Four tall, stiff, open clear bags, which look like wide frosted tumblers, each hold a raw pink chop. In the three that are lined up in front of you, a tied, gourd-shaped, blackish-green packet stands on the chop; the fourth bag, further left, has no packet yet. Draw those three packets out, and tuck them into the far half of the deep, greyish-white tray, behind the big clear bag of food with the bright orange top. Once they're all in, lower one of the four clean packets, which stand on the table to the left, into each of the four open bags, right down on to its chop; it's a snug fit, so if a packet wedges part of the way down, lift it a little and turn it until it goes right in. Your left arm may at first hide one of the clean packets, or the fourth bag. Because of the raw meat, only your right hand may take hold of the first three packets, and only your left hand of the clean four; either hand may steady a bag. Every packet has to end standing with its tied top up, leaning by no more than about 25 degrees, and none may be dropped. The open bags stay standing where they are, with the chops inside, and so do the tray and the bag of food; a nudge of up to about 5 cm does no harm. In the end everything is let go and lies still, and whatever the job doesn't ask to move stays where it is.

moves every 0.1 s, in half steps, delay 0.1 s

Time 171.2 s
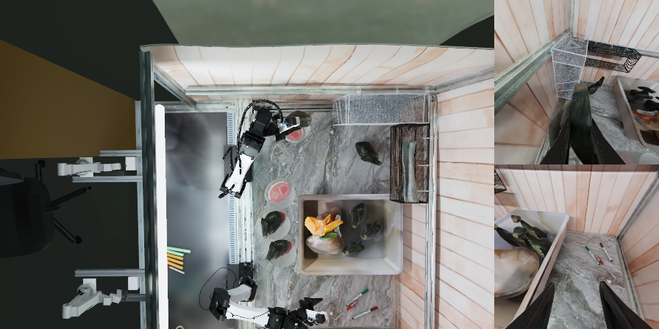C592 R578944077588544516518500402060 L548901275593535511515489402023

L497504456504518490490
L497494456508516488490
L497486458510514486490
L497482460512514486490
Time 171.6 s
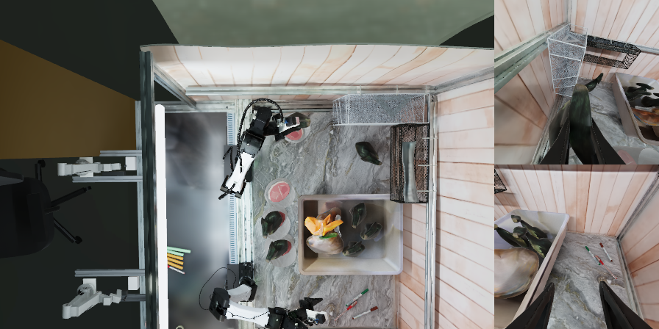C592 R578944077588544516518500402060 L548907275593537508513487402023

L497482460510514486490
L499484462510514488490
L499480464510514488490
L499476464510512488490
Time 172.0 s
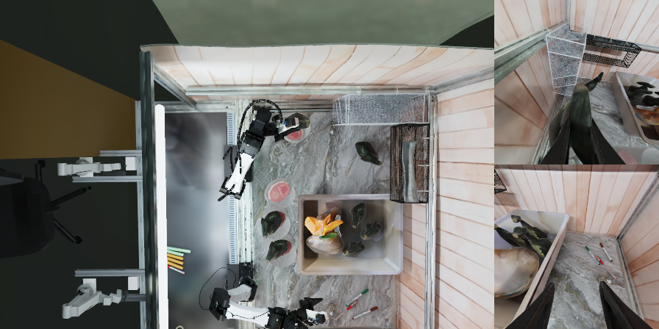C592 R578944077588544516518500402060 L548909274593536508513488402023

L499470462510512488490
L499470462508512488490
L499470462508512488490
L499472462508512488490
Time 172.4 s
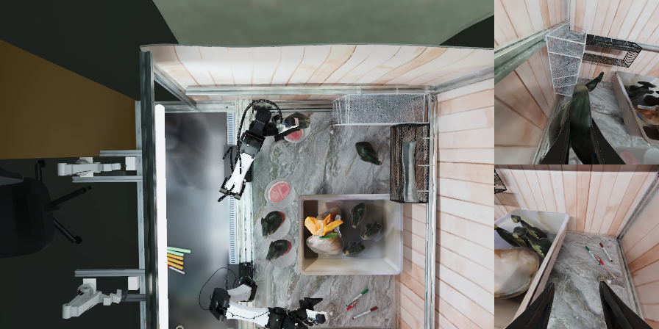C592 R578944077588544516518500402060 L548909274593536508513489401023

L500474466506512490490
L500482476502510492490
L502492490500506496490
hold
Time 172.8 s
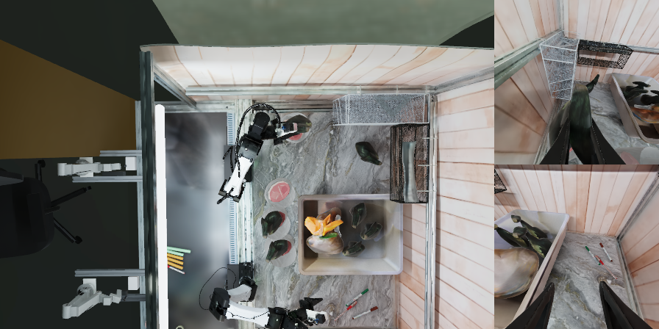C592 R578944077588544516518500402060 L547906270595531505508491401023

hold
hold
hold
hold
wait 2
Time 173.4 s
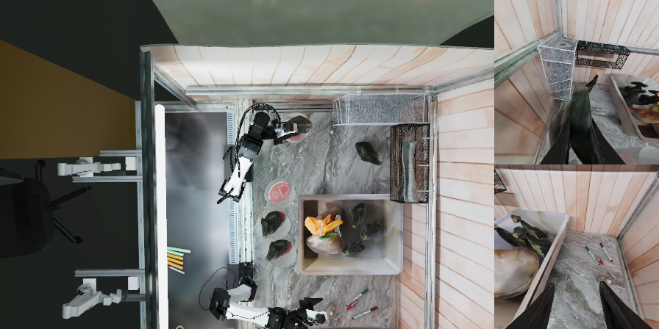C592 R578944077588544516518500402060 L547906270595530504507491401023

hold
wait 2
L494508498
L490516494
L492526494
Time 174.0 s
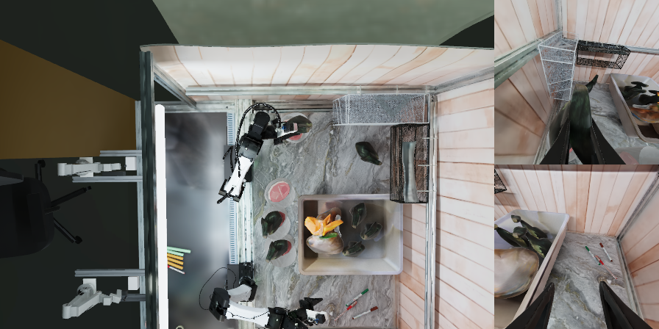C592 R578944077588544516518500402060 L547906270595531504507492401023

L492534492
L496532494
L498530496
L494526500
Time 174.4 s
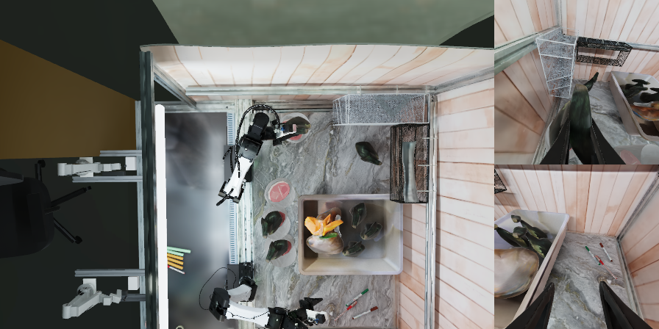C592 R578944077588544516518500402060 L547910269595531504507491401023

L490526500
L486524502
L482526500
L482526496
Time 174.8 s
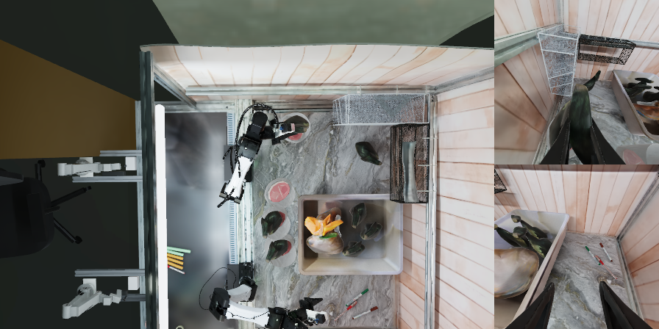C592 R578944077588544516518500402060 L545913271595531506509493401023

L484530492496504498490
L490534486492506500490
L494536484492506500490
L500540484492504502490
